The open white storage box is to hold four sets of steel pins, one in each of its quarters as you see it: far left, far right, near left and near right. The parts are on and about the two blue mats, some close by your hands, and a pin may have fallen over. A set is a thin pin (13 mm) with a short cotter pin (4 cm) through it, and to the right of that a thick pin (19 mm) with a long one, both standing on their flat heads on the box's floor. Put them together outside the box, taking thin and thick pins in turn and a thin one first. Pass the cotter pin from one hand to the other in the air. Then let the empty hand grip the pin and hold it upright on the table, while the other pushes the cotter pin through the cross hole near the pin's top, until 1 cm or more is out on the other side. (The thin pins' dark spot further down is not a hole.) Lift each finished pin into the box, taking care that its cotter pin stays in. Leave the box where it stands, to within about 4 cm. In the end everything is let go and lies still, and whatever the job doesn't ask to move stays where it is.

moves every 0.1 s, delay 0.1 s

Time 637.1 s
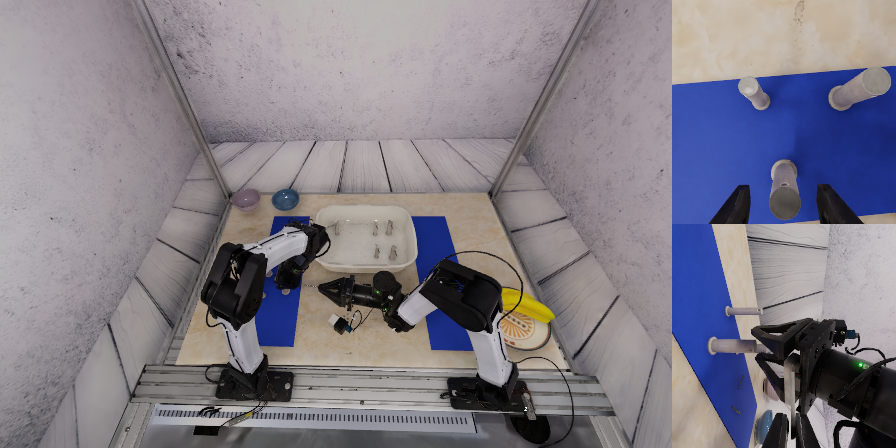C549 R484682349402502521498400501003 L452696363448586505511501599039

L505508500
L506509501
L506509503
L506510502
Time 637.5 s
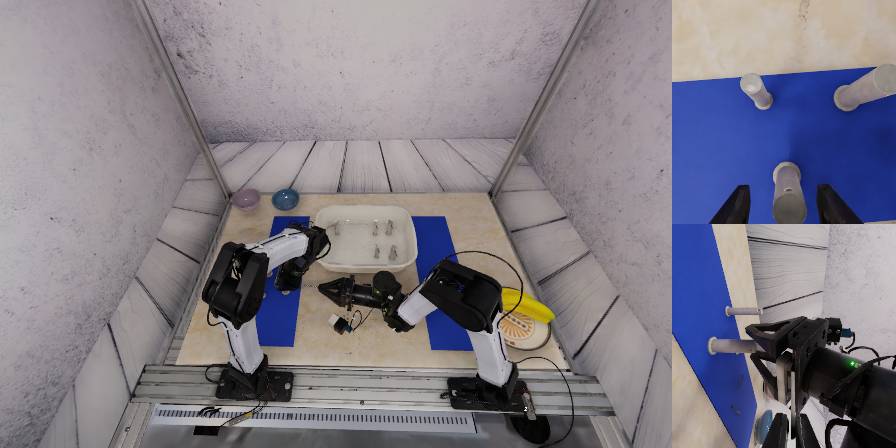C549 R484682349402502521498400501003 L452698363448585504510501600039

L506509502
L506508502
L506505502
L506504502
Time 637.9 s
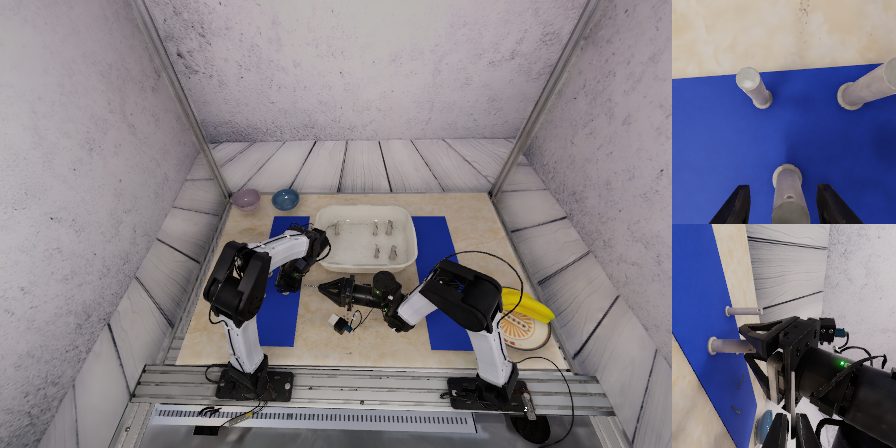C549 R484682349402502521498400501003 L452700363448585504510501600039

L506502502
L506502501
L505502501
L505502501
L505502501
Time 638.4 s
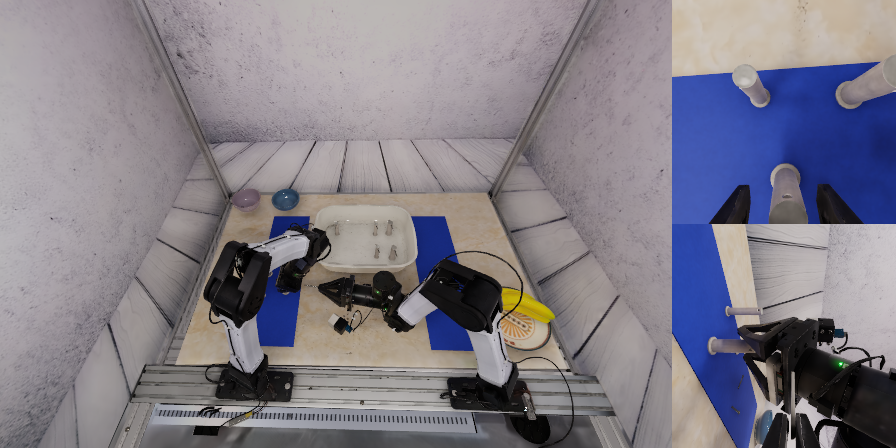C549 R484682349402502521498400501003 L452700363448586505510500600039

L504502500
L503501500
L502501500
hold
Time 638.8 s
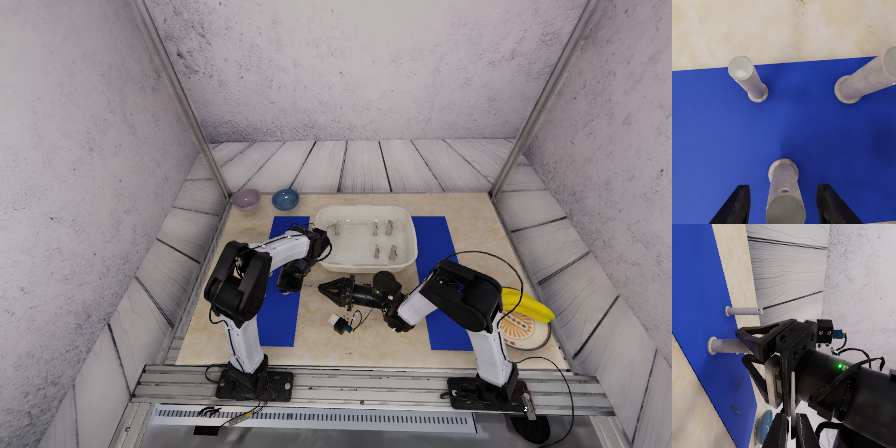C549 R484682349402502521498400501003 L453701363450586505510500599039

hold
hold
hold
R500500500500500500490 L500499500500500500492
L500499500500500500492
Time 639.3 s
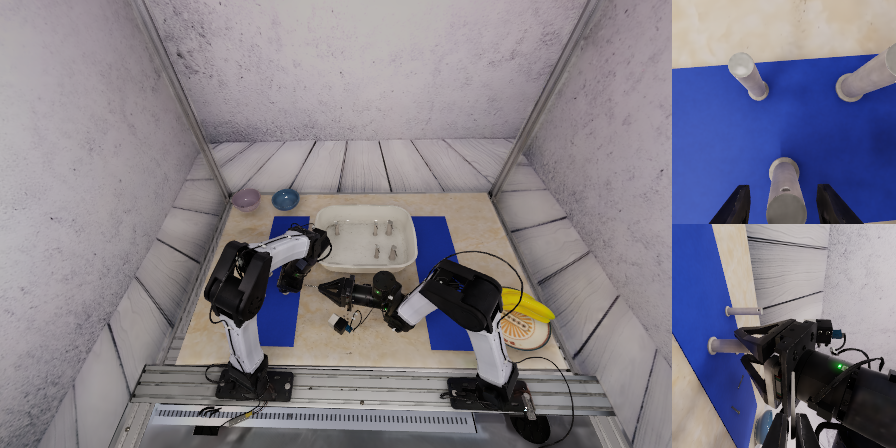C549 R484682349402502521498400501003 L453701363450587505510500600038

L500499500500500500484
L500499500500500500484
L500499500500500500484
L500499500500500500487
